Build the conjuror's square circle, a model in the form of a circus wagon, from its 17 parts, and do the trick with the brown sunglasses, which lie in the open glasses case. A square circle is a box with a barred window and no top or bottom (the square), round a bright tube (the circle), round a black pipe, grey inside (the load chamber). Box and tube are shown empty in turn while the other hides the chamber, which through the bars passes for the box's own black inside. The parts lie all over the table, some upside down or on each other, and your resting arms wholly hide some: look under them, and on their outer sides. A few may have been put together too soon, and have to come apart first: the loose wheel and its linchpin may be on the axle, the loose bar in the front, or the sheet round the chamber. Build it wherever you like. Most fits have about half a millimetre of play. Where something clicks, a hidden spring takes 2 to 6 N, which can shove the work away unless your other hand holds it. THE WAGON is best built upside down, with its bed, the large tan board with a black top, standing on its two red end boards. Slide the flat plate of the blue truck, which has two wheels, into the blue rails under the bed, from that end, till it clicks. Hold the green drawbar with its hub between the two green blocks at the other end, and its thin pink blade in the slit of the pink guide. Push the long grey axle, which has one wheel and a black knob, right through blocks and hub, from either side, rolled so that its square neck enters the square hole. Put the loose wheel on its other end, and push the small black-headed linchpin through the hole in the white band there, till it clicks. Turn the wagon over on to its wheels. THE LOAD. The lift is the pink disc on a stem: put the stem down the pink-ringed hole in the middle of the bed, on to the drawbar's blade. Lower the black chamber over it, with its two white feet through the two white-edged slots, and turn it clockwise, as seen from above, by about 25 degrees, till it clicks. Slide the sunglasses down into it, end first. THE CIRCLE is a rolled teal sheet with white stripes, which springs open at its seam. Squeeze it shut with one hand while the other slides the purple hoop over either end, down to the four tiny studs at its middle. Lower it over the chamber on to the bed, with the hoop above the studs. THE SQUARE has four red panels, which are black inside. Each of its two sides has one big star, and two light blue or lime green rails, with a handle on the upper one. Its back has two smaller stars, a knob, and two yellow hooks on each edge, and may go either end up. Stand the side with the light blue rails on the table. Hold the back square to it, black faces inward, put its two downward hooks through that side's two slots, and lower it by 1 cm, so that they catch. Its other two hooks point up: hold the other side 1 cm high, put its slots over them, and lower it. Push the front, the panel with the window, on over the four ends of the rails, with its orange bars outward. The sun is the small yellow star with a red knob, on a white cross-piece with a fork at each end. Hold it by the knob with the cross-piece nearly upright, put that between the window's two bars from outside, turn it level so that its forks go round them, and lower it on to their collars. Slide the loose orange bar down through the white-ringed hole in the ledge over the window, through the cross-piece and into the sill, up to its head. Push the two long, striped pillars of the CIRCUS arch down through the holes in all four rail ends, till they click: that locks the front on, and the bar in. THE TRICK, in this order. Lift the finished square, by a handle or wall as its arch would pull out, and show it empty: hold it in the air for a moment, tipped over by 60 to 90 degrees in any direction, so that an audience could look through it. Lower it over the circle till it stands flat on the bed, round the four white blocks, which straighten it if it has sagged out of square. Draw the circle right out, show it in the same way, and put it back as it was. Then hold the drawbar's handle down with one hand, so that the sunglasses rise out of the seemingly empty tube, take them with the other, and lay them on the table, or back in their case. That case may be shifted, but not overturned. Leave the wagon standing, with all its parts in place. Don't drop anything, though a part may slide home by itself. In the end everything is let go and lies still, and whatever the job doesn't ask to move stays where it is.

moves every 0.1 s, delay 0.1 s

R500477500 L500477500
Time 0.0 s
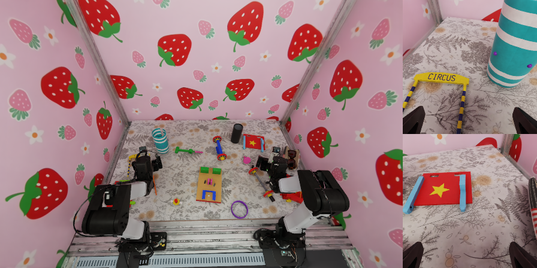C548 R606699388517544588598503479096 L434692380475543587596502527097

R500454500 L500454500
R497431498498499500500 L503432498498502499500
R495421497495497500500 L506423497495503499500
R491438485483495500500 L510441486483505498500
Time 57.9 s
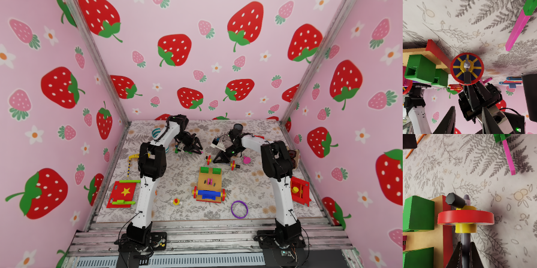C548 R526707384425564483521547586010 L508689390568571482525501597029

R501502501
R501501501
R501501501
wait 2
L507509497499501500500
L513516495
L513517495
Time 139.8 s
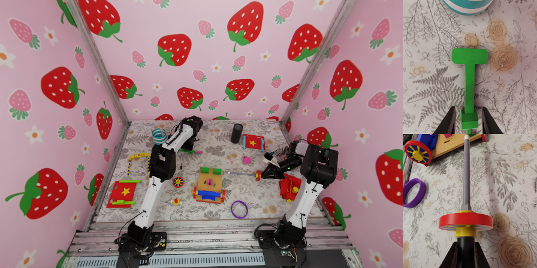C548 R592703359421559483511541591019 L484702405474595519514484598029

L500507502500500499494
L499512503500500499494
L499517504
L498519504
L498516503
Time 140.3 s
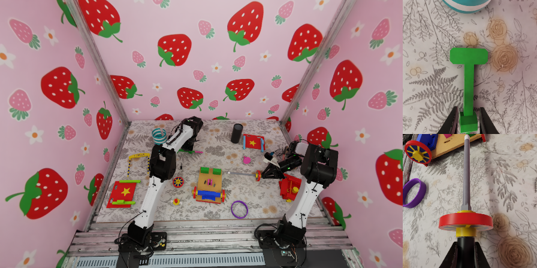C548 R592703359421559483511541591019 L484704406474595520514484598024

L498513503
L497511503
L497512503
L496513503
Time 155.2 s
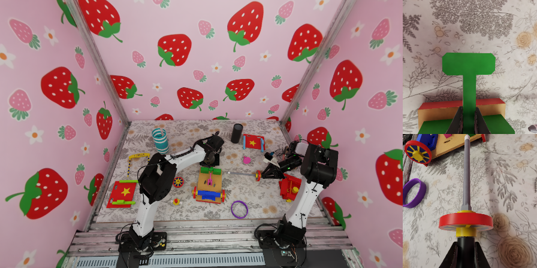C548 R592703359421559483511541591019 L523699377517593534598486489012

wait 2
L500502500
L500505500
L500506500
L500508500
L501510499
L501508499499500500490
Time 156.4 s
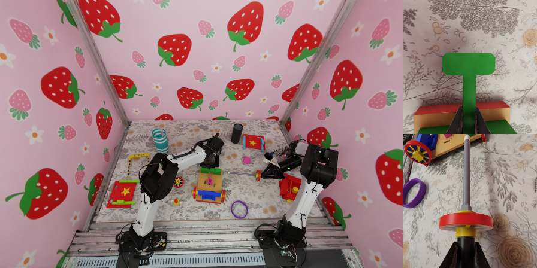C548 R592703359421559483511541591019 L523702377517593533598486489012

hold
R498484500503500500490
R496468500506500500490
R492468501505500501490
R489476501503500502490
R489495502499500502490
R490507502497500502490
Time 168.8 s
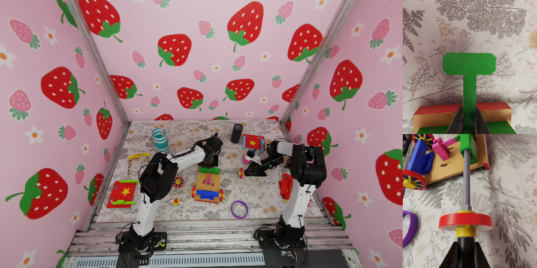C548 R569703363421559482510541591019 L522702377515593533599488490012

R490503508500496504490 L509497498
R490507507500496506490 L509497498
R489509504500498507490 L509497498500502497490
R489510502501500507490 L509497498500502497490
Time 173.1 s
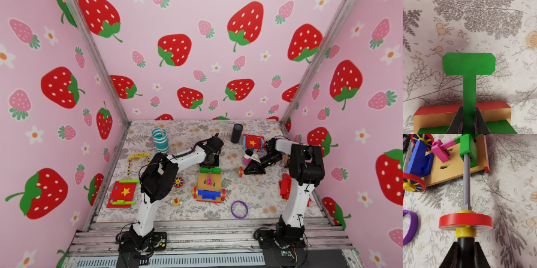C548 R568702364423560479508541591019 L523702377516593534599486491012

R490509505501498507490 L504498499
R489511503502500508490 L504498499
R488510500502501507490 L504498499
R486509497502502506490 L504498499
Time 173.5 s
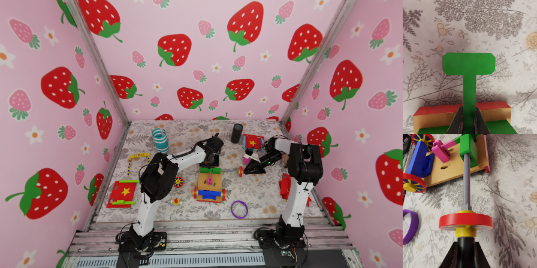C548 R568702364422559479507543590019 L523702377516593534599486492012

R486504498502501504490 L504498499
R486500499502501502490 L504498499
R486499500 L504498499
R485499501500500501490 L504498499
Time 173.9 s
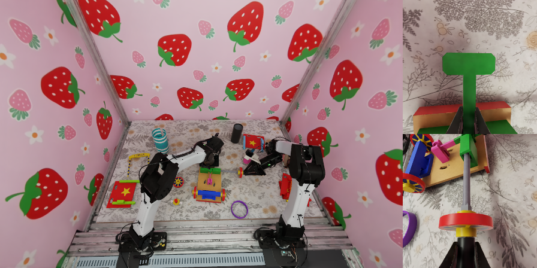C548 R568703363421559482509540591019 L522702377516593533599487491012

R485499502 L504498499
R487500502 L501499500500501499490
R490501502499500501490 L499499501500500500490
R492502502 L498500502
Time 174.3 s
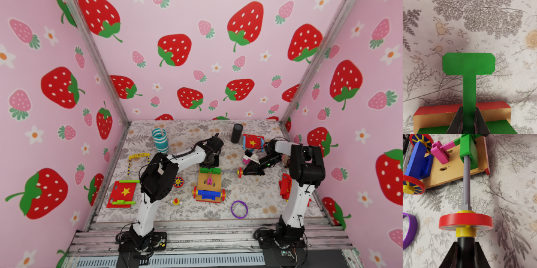C548 R567702363422559481510541591019 L523702377516593533599487491012

R493502502 L498499502
R493502502 L498499501
R494502502 L498499501
R494502502 L498500501
R494502502 L498499502
R494502502 L498500501
R495502502 L498500501
R495502502 L498500501
R495502502 L498500501
R495502502 L498499501
R495502502 L498500501
R495502502 L499500501
R495502502 L498500501
R495502502 L498500501
R495502502 L498500501
R495502502 L498500501
R496500501 L501499500
R497498500 L504498500500501499490
R497501501500499503490 L504498500
R498504503501498504490 L504498500
R498507504501498506490 L504498500
R498509505501497507490 L504498500
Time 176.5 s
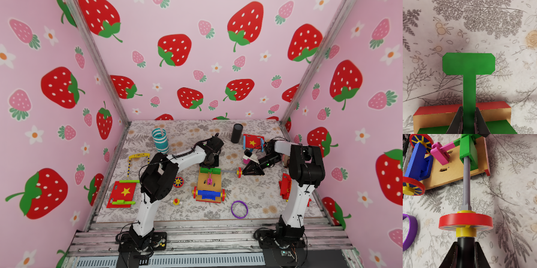C548 R566702363422559481509541591019 L523702377516593533599487491012

R496507502501498506490 L504498500
R495505499502500504490 L503498500
R494502499502500503490 L503498500
R493500499502500501490 L503498500
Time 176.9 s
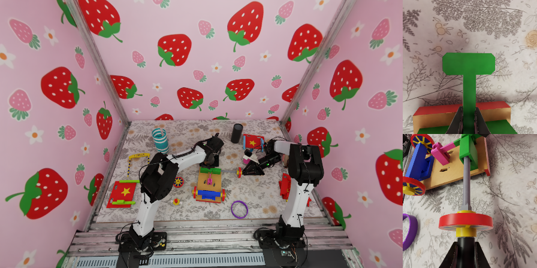C548 R566703363421558481509542590019 L523702377516593533599487490012

R493498502501498500490 L503498500
R492497504 L503498500
R492498507501496501490 L503498500
R493499509501495501490 L502498500
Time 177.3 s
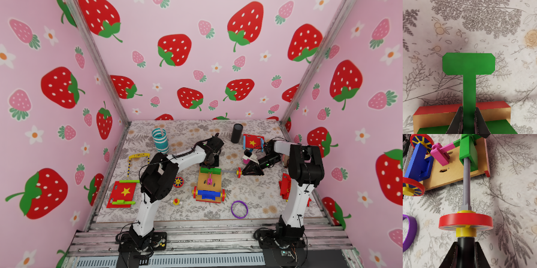C548 R565703364422559481509541591019 L523702377516593533599486490012

R494502509501495503490 L502498501
R494506507501496505490 L502499500
R494508505503498506490 L502499500
R493509503504499507490 L502498500
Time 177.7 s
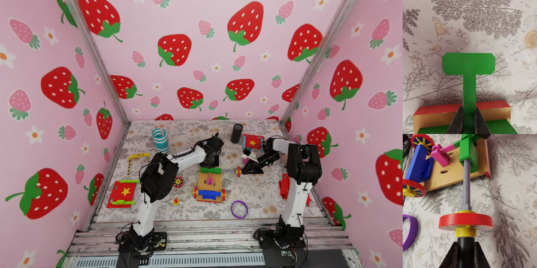C548 R565702365422559478507543590019 L523702377516593533599486491012

R492508500504500506490 L502498500
R490507497503502505490 L502498500
R490503498503501503490 L503498500
R490500499502501501490 L502499500
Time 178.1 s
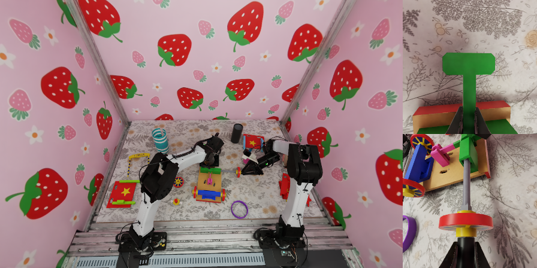C548 R565703364421558481508541591019 L523702377516593533599487490012

R490499499 L502499500
R489498500 L503499500
R490498501500499500490
R493499502 L499499501
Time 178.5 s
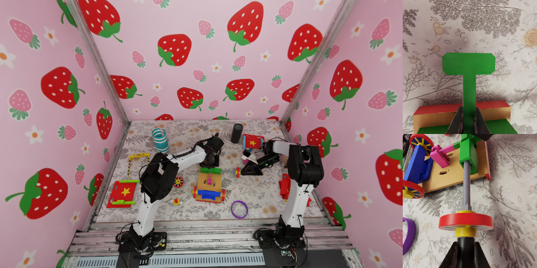C548 R564703363421558481509542591019 L523702377516593533598486489012

R496500503501499499490 L496500502501498500490
R498500503 L496500502
R498500502 L496500502
R499500502 L496500503
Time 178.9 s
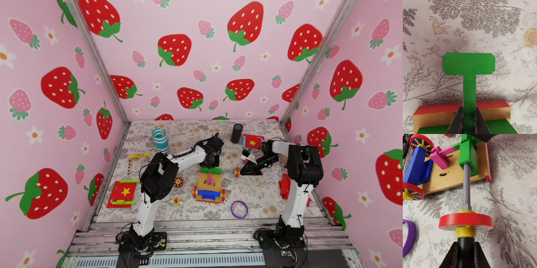C548 R563703363421558481509542590019 L523702377517593532598486489012

R499500503 L496500503
R499500503 L496500502
R499500503 L496500502
R499500502 L496500502
R499500503 L496500502
R499500503 L496500502
R499500502 L496500502
R499500502 L496500502
R499500503 L496500502
R499500503 L496500502
R498499501501499500490 L499499501
R497498500500499501490 L502498500501499499490
R492498500 L502498501
R487498501 L502498501
R482498501 L502498501
R478499502501500501490 L502498501
R477499503 L502498501
R480499502 L502498501
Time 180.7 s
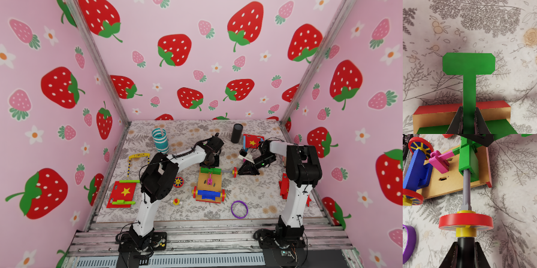C548 R559703364421559480510543590019 L523702377517593532598486489012

R481499503 L502498501
R481499503 L502498501
R479499503502500502490 L502498501
R480499503503500502490 L502498501
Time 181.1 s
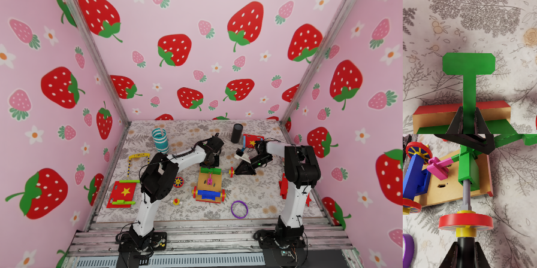C548 R555703364422559481510543590019 L523702377517593532598486489012

R484499503503500502490 L502498501
R485499503502499502490 L502498501
R486499503502499502490 L502498501
R485499503502499502490 L502498501
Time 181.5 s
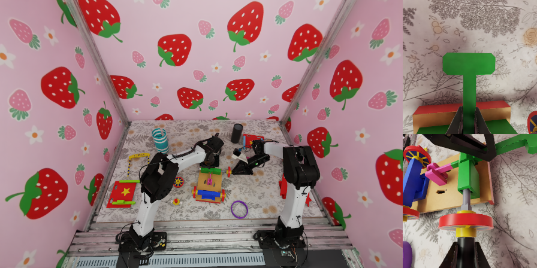C548 R552703364422559481511542590019 L523702377517593532598486489012

R485499503502499502490 L502498501
R489500503 L499499502
R492501504502500501490 L496500503501498501490
R493501504 L497500503
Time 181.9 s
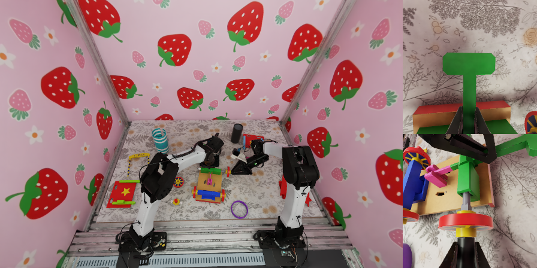C548 R550703364422559481511543590019 L523702377517593532598486489012

R493501504 L497500503
R494501503 L497500503
R495501504 L497499503
R495501503 L497499503
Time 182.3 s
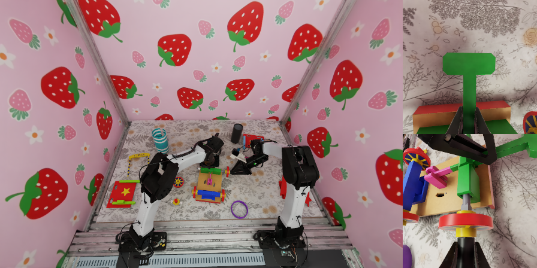C548 R550703364422559481511543590019 L523702377517593532598486489012

R495501503 L497500503
R496501503 L497500502
R496501503 L497500502
R496501503 L497500502
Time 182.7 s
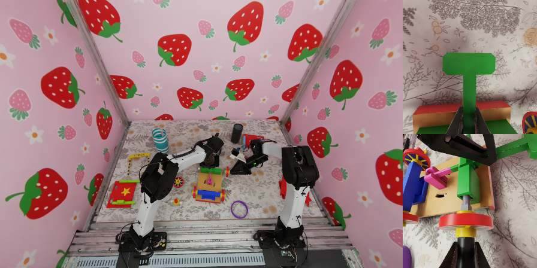C548 R549703364422559481511543590019 L523702377517593532598486489012

R497501503 L497500502
R497501503 L497499502
R497501503 L497500502
R498501503 L497500502
R498501503 L498500502
R498500503 L498500502
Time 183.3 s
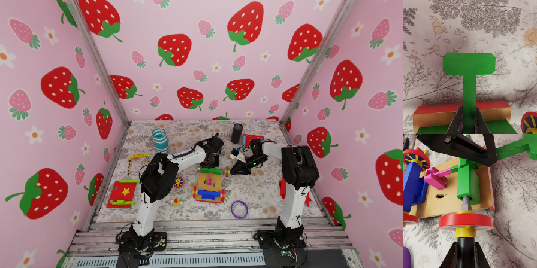C548 R549703364422559481511542590019 L523702377517593532598486490012

R498500503 L498500502
R498500502 L498499502
R498500502 L498500501
R498500502 L498500501
R498500502 L498500501
R498500502 L499500501
R498500502
R498500502
R498500502
R498500502
R498499501 L500499501
R497498499500499501490 L503498500500500499490
R494498500 L504498500500501498490
R491497500500499502490 L506497499
R488496500 L508497499500501497490
R485496501499499503490 L509496499500502496490
R483496501499499503490 L509496499500502496490
R481495501499499503490 L509496499500502496490
R480495502499499503490 L510496499500502496490
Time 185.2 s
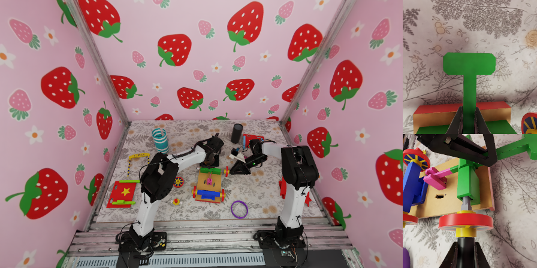C548 R548703365422559481511542590019 L523702377516593533599487491012

R479496502499498503490 L510496498500502496490
R484495501498499503490 L510496498500502496490
R490496500498499503490 L510496498500502496490
R496497500498500503490 L506498499500502497490
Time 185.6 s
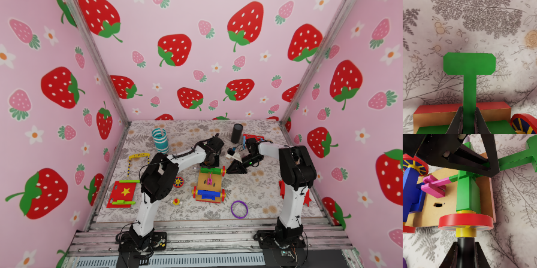C548 R544703365422560481510541590019 L523702377516593533599486491012

R498499500498500502490 L503498500500502498490
R500500500497500502490 L501499501500501499490
R501501501497501501490 L498500502500501500490
L498500501
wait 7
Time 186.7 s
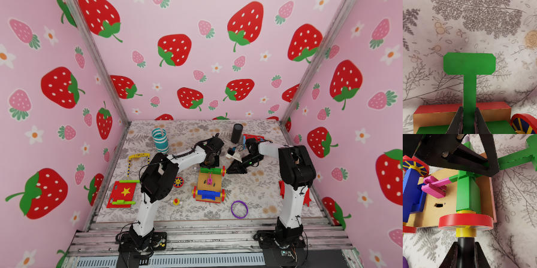C548 R544703365422559480510543590019 L523702377516593533599486491012

hold
hold
hold
hold
hold
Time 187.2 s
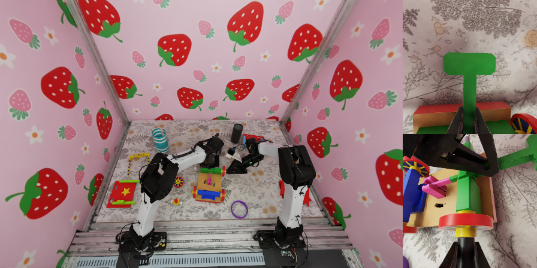C548 R544703365422559480510544589019 L523702377516593533599486490012

hold
L501500500500500500530
L500500500499500500530
L498501499499500501522
L487506493497500507500
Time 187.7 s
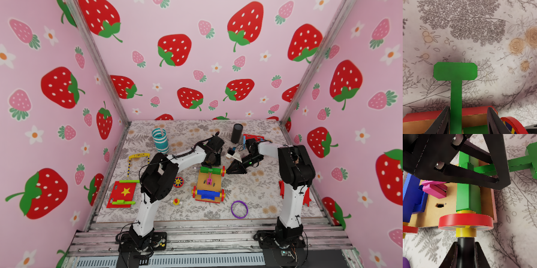C548 R544703365421558480511545588019 L527701379522591536597480489041

L488506492497500507500
L488506492497500507500
L486502492497499507500
L486498491497499506500
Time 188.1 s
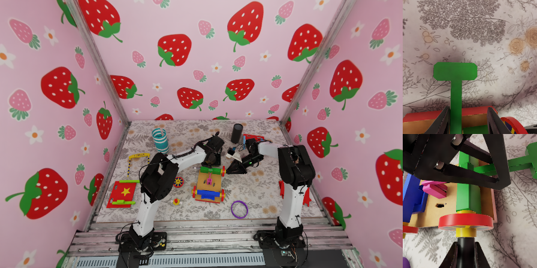C548 R544703365421558480511545588019 L526701379522591535598480490041

L485485487498499506500
L484472484498499505500
L485475487499499505500
L488484491499499505500
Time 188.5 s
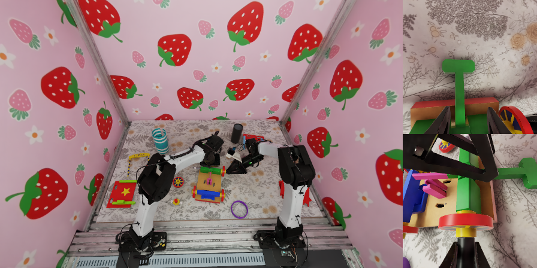C548 R544703365421558480511545588019 L524697377521591534598481490041

L490497493498499505500
L490506493497499506500
L491506493497499506500
L491506494498499505500
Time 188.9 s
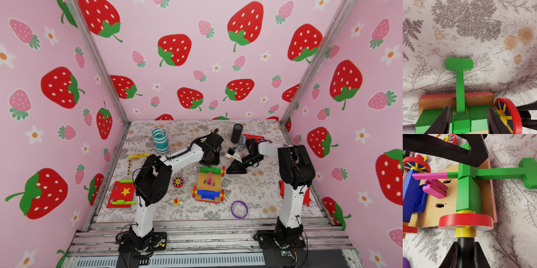C548 R544703365421558480511545588019 L523693376521591535598482490041

L493505495498499504500
L496503497499499503500
L497503498
L499502499
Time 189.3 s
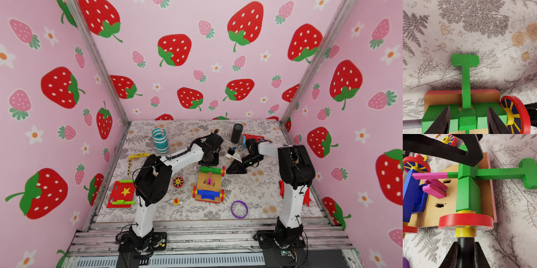C548 R544703365421558480510545589019 L522694375517592534598485491041

hold
hold
hold
L487497495495504503500
L473492490491507506500
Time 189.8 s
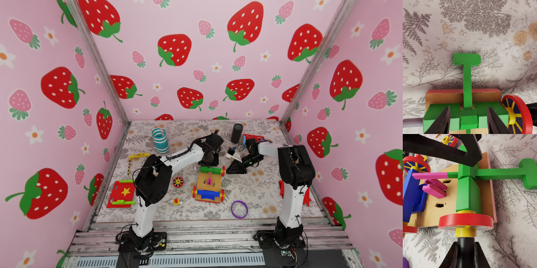C548 R544703365421558480510545589019 L521694374516593533599486491041

L472490489490508506500
L467486486488510506507
L464484481486513507507
L471485481488512505500
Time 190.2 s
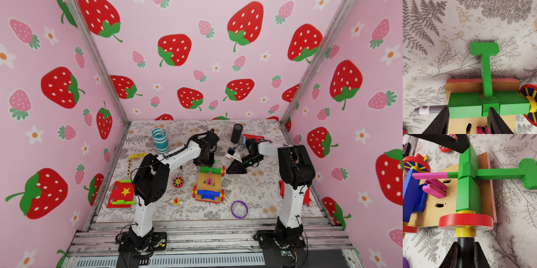C548 R544703365421558480510545589019 L512693371510597522599493486047

L468489479486513506512
L464493476484514507512
L471494480487512505507
L468500479486513505513
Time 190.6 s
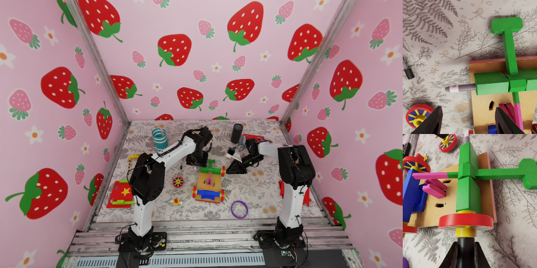C548 R544703365421558480510545589019 L502691368504599510597499477058

L466504477485514506512
L471504479486512504506
L468511477485512505517
L469516475484512505517
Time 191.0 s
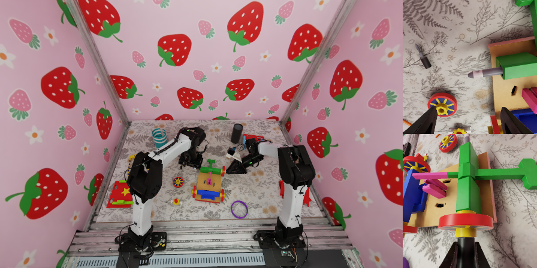C548 R544703365421558480510545589019 L495692365499600501595501469074

L469519474484512506509
L478514480487509504500
L482513483489508503500
L483513484489507503500
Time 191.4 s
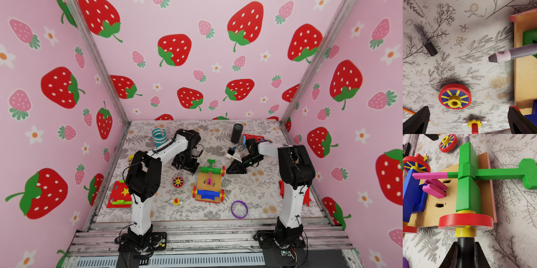C548 R544703365421558480510545589019 L488695361494599492592502461086

L481515484489506504500
L481515485489505504500
L483515485489505504500
L485515485489504504500
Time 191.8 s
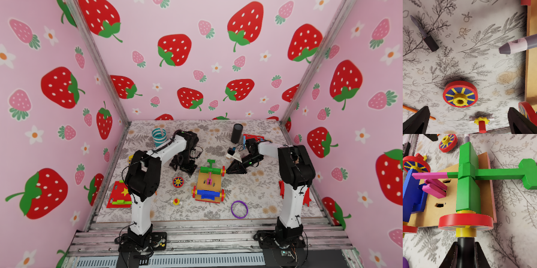C548 R544703365421558480510544589019 L484697359492599488590502457086

L485515485490504504500
L485514485490504504500
L484514486490504504500
L487512488491503503500
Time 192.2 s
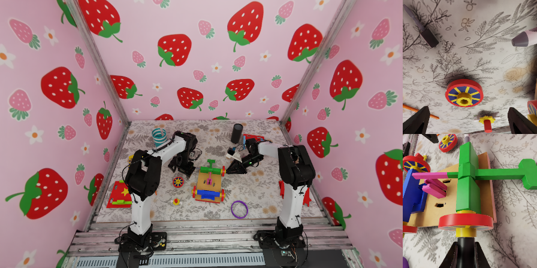C548 R544703365421558480510544589019 L482699358489598485588502453086

L489511488491502503500
L491509488492501502500
L492509488492501502500
L492508488492501502500
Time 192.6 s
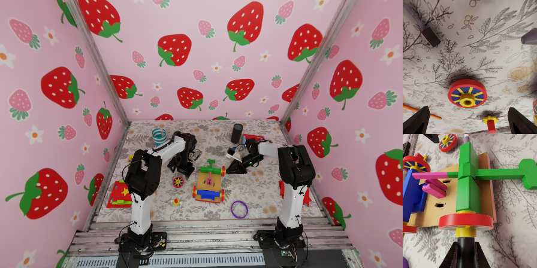C548 R544703365421558480510544589019 L481699358489598484588503452086

L492508488492501502500
L494507489493500502500
L497504492495500501500
L499501496
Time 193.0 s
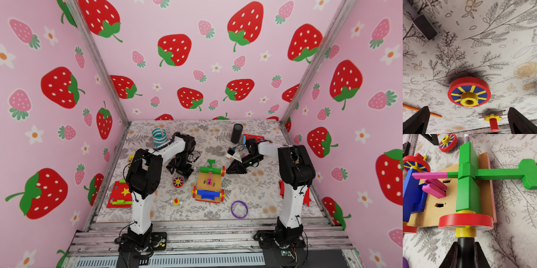C548 R544703365421558480510544589019 L479701356486597479588502452086

hold
hold
hold
hold
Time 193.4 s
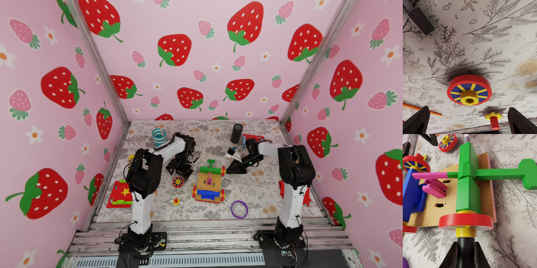C548 R544703365421558480510544589019 L479702355486596478587502451086

L500506499
L499511498
L499516497500499500505
L500516500501500499505
L502513503
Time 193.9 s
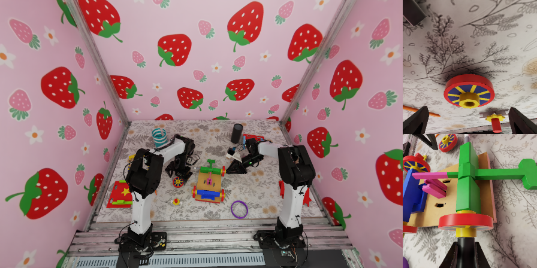C548 R544703365421558480510544589019 L477704353485596475587502451089

L503512504503500498500
L503511505503500498500
L503511504503499498500
L503511504502500498500
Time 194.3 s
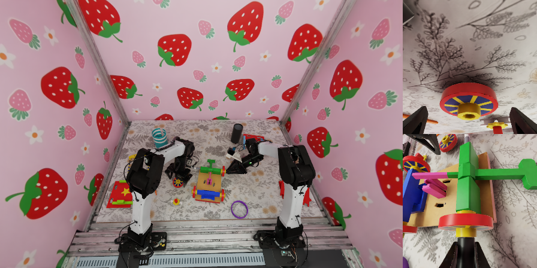C548 R544703365421558480510544589019 L477708352485596475587501451090

L502511504
L502508505
L503506505
L503503504503500499500
